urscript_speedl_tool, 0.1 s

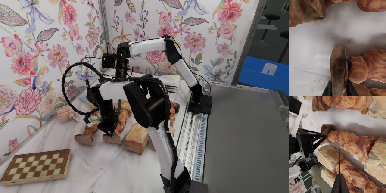R -136 512 703, -6 76 -65, 8 65 75, 1. L -164 601 531, 0 100 1, 19 -1 98, 23. Camera 675, -1 59 80, 100 1 0

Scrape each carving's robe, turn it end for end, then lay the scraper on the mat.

speedl(in_tool([-0.018, 0.112, -0.088, -0.02, 0.14, 0.33]), a=5) # right
rq_move(255) # right
speedl(in_tool([0.000, 0.000, 0.000, 0.00, 0.00, 0.00]), a=5) # left
rq_move(255) # left
